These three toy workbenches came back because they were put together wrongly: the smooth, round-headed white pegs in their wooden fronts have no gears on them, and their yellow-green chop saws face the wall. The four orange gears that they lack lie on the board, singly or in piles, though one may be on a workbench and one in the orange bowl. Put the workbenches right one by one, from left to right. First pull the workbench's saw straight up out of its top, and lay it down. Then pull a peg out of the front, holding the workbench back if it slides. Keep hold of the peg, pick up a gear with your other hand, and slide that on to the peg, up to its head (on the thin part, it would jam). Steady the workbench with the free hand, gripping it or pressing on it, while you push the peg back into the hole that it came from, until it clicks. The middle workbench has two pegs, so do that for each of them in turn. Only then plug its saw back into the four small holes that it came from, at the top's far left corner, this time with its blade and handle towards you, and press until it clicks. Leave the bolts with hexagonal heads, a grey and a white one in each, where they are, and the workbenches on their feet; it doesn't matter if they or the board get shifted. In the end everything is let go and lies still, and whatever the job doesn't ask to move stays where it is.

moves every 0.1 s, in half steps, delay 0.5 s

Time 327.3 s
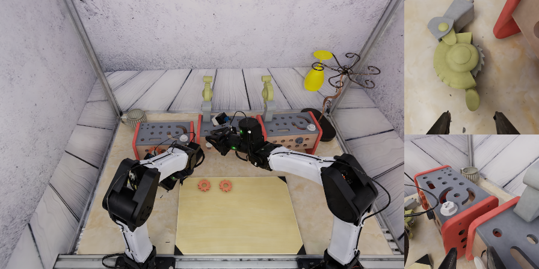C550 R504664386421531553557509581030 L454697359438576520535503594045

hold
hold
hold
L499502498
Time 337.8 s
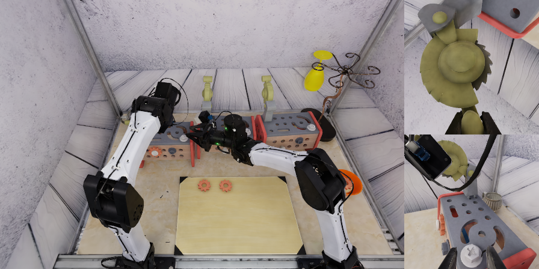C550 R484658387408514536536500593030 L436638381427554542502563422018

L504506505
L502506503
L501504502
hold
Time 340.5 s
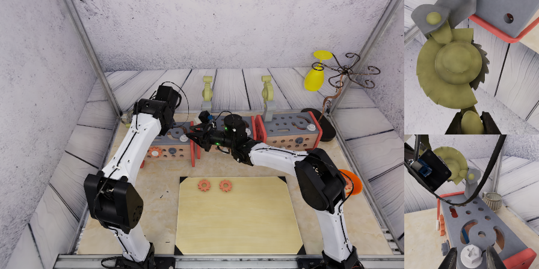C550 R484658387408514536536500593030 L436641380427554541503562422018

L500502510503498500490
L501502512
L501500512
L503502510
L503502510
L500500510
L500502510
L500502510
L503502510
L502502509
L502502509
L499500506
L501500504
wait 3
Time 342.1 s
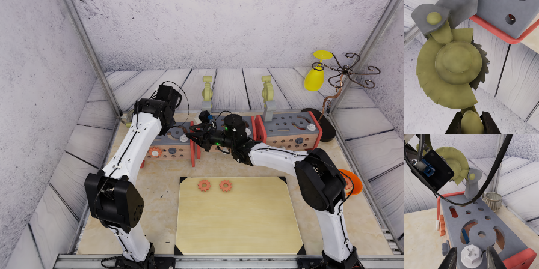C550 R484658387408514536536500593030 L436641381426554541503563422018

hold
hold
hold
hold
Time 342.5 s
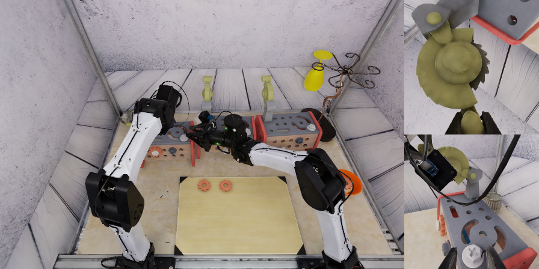C550 R484658387408514536536500593030 L436641381426554541504563423018

L500498500
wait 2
L499500498500500500525
L499500498500500500525
L500500497499500498522
L501506492493502500500
L500508490490502500500
L500510490490502500500
L503506490490502500500
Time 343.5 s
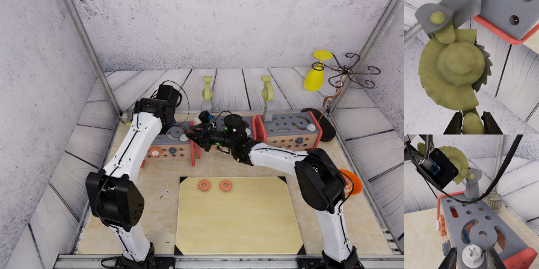C550 R484658387408514536536500593030 L436641382426553541504565424031

L506502491493502500500
L516490488494502499500
L526478485
L536468481500500497500
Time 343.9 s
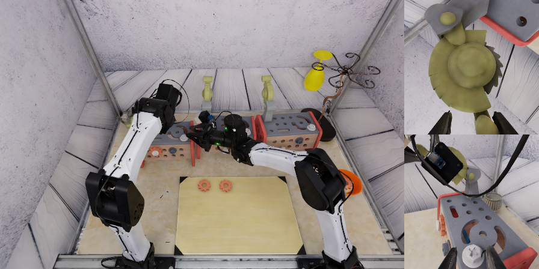C550 R484658387408514536536500593030 L436640383426552542505566425042

L539464476504496495500
L533468478515486486500
L527472483527474480500
L518482494542460469500
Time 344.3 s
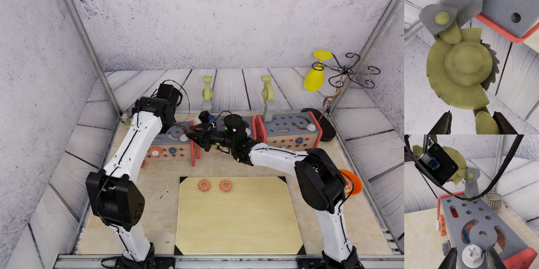C550 R484658387408514536536500593030 L437639381426553541504564424042

L512488503555450459500
L507494512563444454460
L503498518569442449460
L500502527571440445480
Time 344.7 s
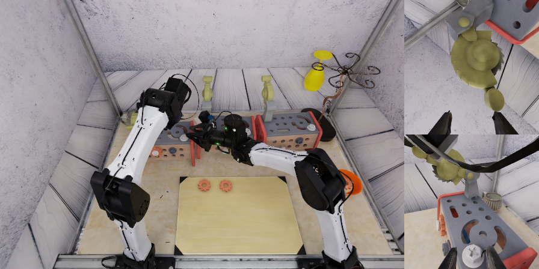C550 R484658387408514536536500593030 L444632380428554544509569428042

L499508533573440444500
L497516540573438441500
L494526542573438441500
L496530545572438439500
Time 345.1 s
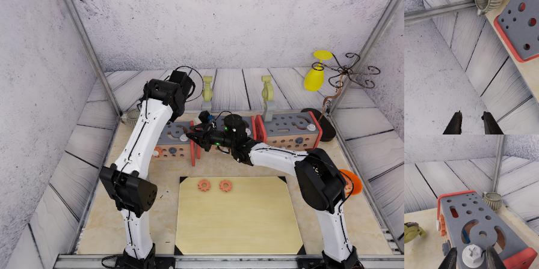C550 R484658387408514536536500593030 L446628383428555543536582455010

L495532551575436440500
L492532556576436438500
L486536555575436440500
L478536554573438441500
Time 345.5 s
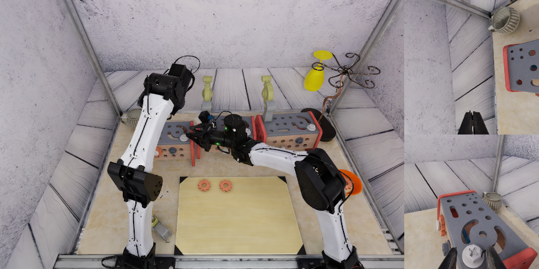C550 R484658387408514536536500593030 L447628389430557544563577501000

L475532556571442442500
L474532549560454453500
L476538545547464463500
L482544536528478474500
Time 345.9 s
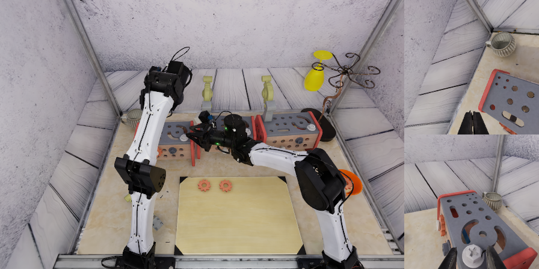C550 R484658387408514536536500593030 L445633398433560544573545551000

L485520526524488482500
L485504516520494487500
L486498508517498492500
L490484503515500494500
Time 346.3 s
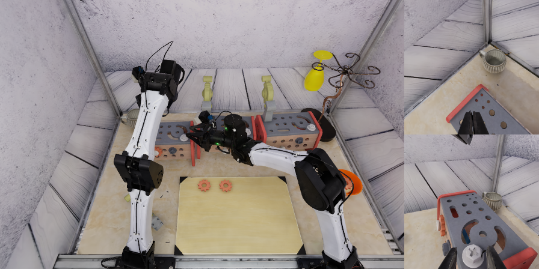C550 R484658387408514536536500593030 L440640405434562543562513577000

L493472500515500494500
L494468499514502495500
L495472496509502496500
L494474492508500497500
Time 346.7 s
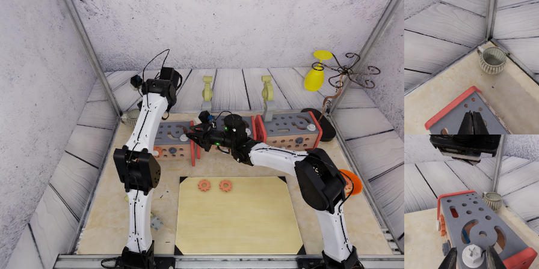C550 R484658387408514536536500593030 L439647408435563542558507581000

L494474492506500498500
L494476492
L495482494
L498494497
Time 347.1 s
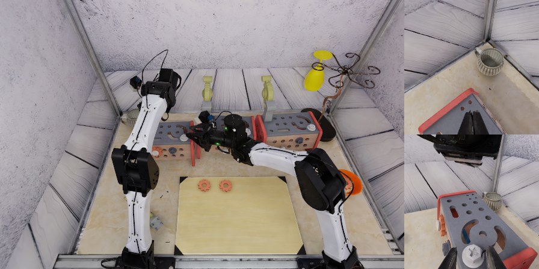C550 R484658387408514536536500593030 L438648409435562544558503581000

L501506502
L502512503
L502510503
L501510502
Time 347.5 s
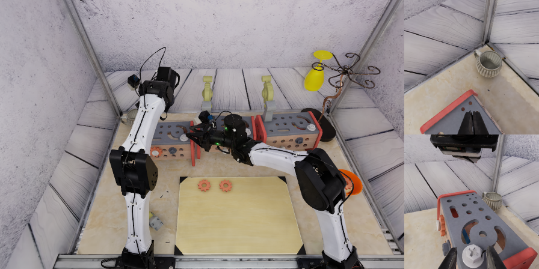C550 R484658387408514536536500593030 L438644408436561546558499581000

L501510502
L501510502
L501508502
L501508502
L501508502
L502510503
L504510502
L506514501
L507520500
L509536498492502499500
L512544496489504496500
L516562488478506491500
L521584482468508487500
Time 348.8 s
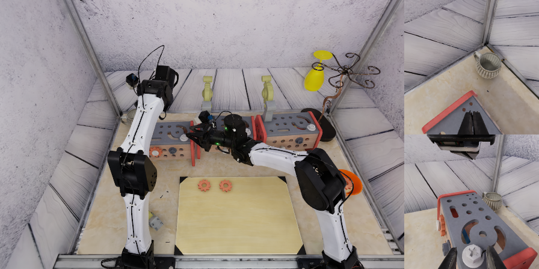C550 R484658387408514536536500593030 L437644408436562546558499581000

L526600471458508484500
L527622460448508484500
L529634446441508484500
L530630436440506482500
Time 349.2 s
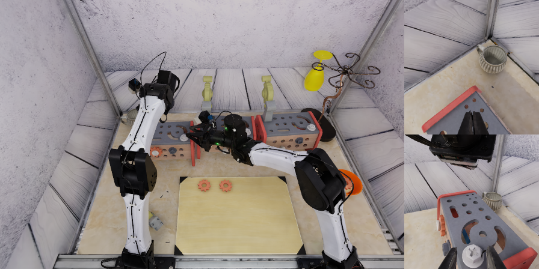C550 R484658387408514536536500593030 L438652407437566542559505581000

L529612431442504483500
L526596431447504482500
L522584439454502485500
L521580442454502485500
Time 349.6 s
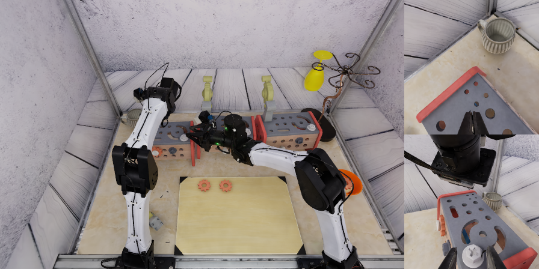C550 R484658387408514536536500593030 L441663404443575532562514577000

L515546464473502490500
L508510487489500496500
L499466508508498501500
L489420528529496509500
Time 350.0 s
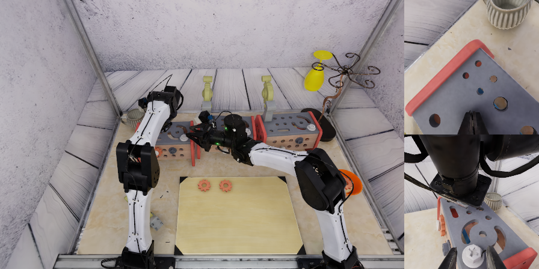C550 R484658387408514536536500593030 L443672400446581523564522574000

L479376543548492514500
L471348544560490520500
L469350533557488520500
L473356520552488516500
L480384510540490513500
L484414502529492509500
L489440496518494507500
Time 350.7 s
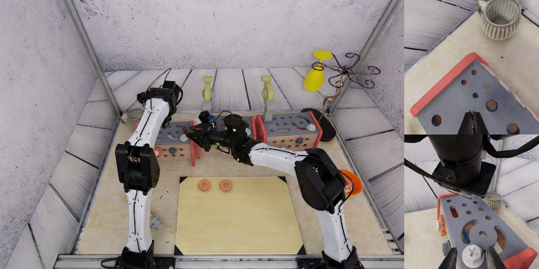C550 R484658387408514536536500593030 L442665404445577531563515576000

L492452493514496505500
L494452495514496505500
L494456495512496503500
L495456494512496503500
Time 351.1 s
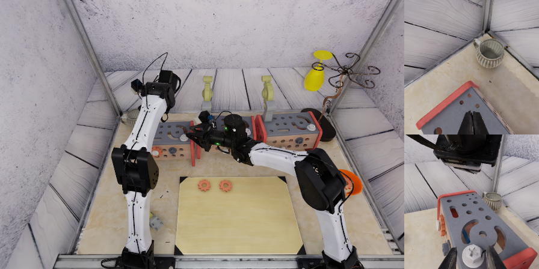C550 R484658387408514536536500593030 L440651409439567543560504580000

L495460494511496502500
L497472492508498501500
L495482494
L499496496
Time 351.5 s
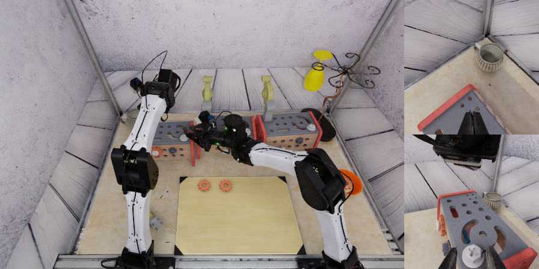C550 R484658387408514536536500593030 L439649409438565543560503580000

L500508500
L502518503
L501516504
L504512505
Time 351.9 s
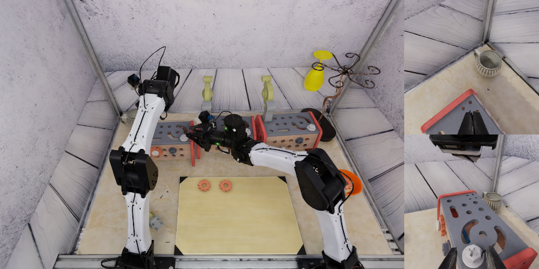C550 R484658387408514536536500593030 L438644408436562546559500581000

L504508505
L504508505
L501508504
L501508504
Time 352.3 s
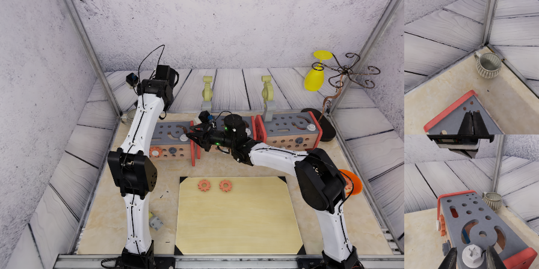C550 R484658387408514536536500593030 L438643408436562546558499581000

L502508503
R497500492494500502524 L502508503
R493500488488500501524 L502508503
R484500465466498505513 L501508504
R473502440445496506500 L502508503
R460506410420496507500 L502508503
R456508391404498509500 L501504502
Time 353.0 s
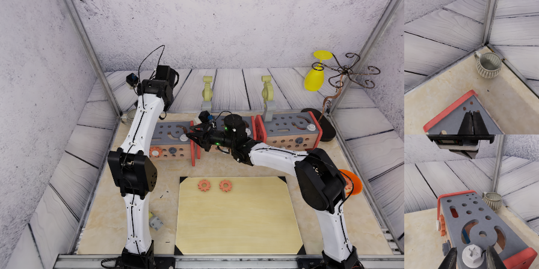C550 R484658387408514536536500593035 L438643408436561546558499581000

R457522382393502507500
R460546383385504503500
R465570386380510497500
R468586387378512491500
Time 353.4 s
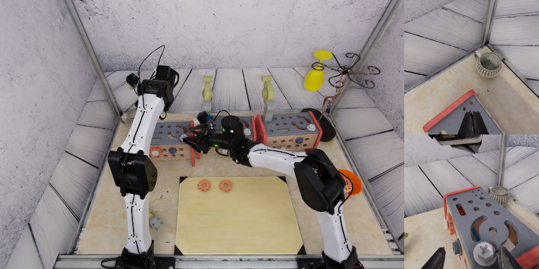C550 R481660383407518533535515592053 L438643408436562546558499581000

R475586382380518487500
R476584381382520483500
R485582379385524479500
R491578380385526476500
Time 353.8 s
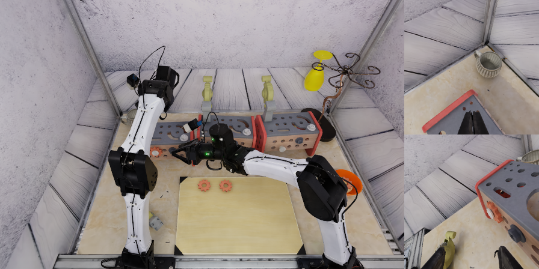C550 R472664363406528518533562571053 L438644408436562546558500581000

R499580381387530469500
R505578382391534467500
R508568397407532465500
R513564413421530467500
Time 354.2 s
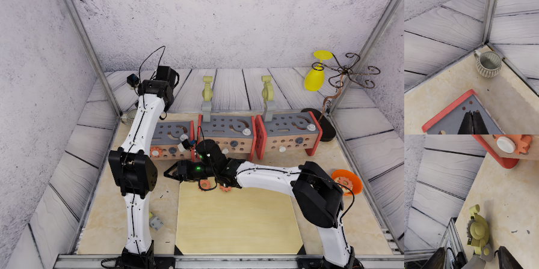C550 R467674346409540506540586532053 L438644408436562546558500581000

R515546446445522476500
R516536471464518482500
R515528486478512487500
R512520493487508490500
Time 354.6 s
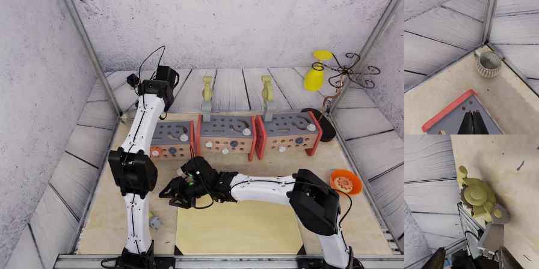C550 R464683328414551492552584482053 L438644408436562546558499581000

R511518494492504493500
R511518494495502494500
R511516494496502495500
R509514496
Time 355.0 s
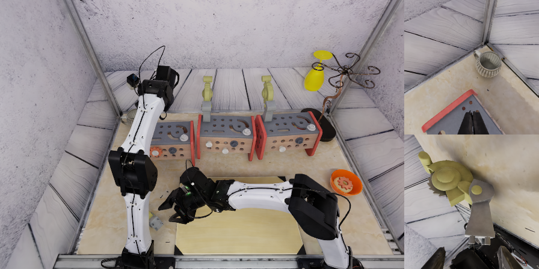C550 R465688319419556486556570456053 L438644408436562546558499581000

R505508496
hold
hold
hold
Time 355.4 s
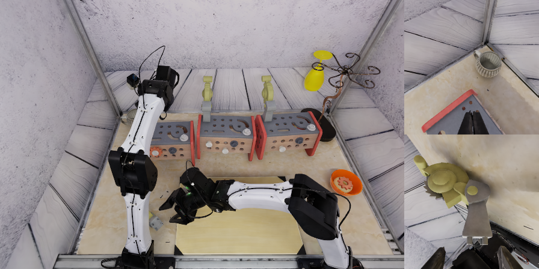C550 R466689319419557486556567452053 L438644408436562546558499581000

hold
hold
R499500498
R496500498
